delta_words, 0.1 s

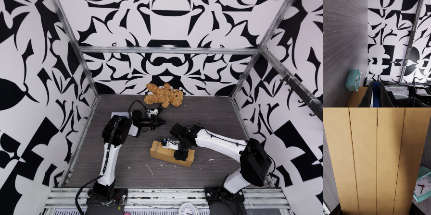R 118 801 324, -16 99 3, 26 1 97, 65. L 38 789 530, 100 1 5, 1 -100 5, 11. Camera 885, 2 77 64, 100 -3 0

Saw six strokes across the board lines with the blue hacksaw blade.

R left 1 down 2 away 2 tipaway 0 close 14 L left 14 up 6 near 46 tipaway 5 cw 1 close 11
